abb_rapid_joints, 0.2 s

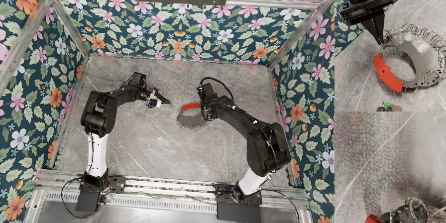R joints 26 108 72 -34 13 111, 390 -161 62, 38 -7 -92, -92 -6 -38, 1. L joints -13 131 82 -9 75 97, 408 41 85, -12 -97 -23, -75 24 -61, 3. Camera -2 16 884, 41 2 -91, 7 -100 0
T_ROB_R: MoveAbsJ [25.6,107.7,72.1,-34.2,13.4,111.1], vmax, fine, tool0;
T_ROB_R: g_MoveTo 1.2;
T_ROB_L: MoveAbsJ [-12.7,130.9,82.2,-9.4,75.4,97.1], vmax, fine, tool0;
T_ROB_L: g_MoveTo 3.1;

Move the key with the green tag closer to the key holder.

T_ROB_R: MoveAbsJ [28.7,111.1,85.7,-53.5,21.1,108.6], vmax, fine, tool0;
T_ROB_R: g_MoveTo 0.0;
T_ROB_L: MoveAbsJ [-9.9,127.6,85.5,-28.3,78.2,110.2], vmax, fine, tool0;
T_ROB_L: g_MoveTo 0.0;
